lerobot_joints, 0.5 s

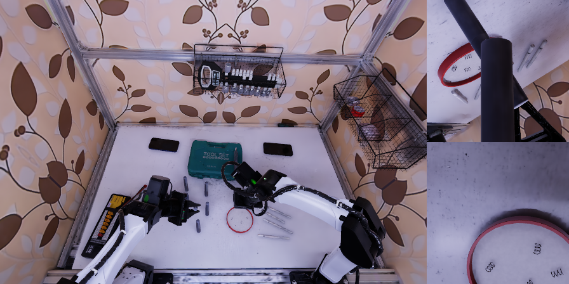R joints 46 97 72 -50 -2 46, 250 -38 97, 16 21 -96, 1 -98 -21, 4. L joints -17 60 37 -31 39 -98, 217 127 141, 25 -73 -63, 84 -15 51, 13. Camera -107 92 909, 63 -3 -77, -2 -100 3
{"right_j1.pos": 45.8, "right_j2.pos": 97.2, "right_j3.pos": 72.2, "right_j4.pos": -49.5, "right_j5.pos": -1.6, "right_j6.pos": 46.4, "right_grip.pos": 4, "left_j1.pos": -16.5, "left_j2.pos": 60.0, "left_j3.pos": 37.2, "left_j4.pos": -31.3, "left_j5.pos": 38.9, "left_j6.pos": -98.2, "left_grip.pos": 14}

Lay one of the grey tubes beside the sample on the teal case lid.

{"right_j1.pos": 43.9, "right_j2.pos": 85.7, "right_j3.pos": 66.9, "right_j4.pos": -38.9, "right_j5.pos": -5.3, "right_j6.pos": 37.0, "right_grip.pos": 0, "left_j1.pos": -20.9, "left_j2.pos": 57.9, "left_j3.pos": 33.6, "left_j4.pos": -12.4, "left_j5.pos": 29.6, "left_j6.pos": -85.9, "left_grip.pos": 0}
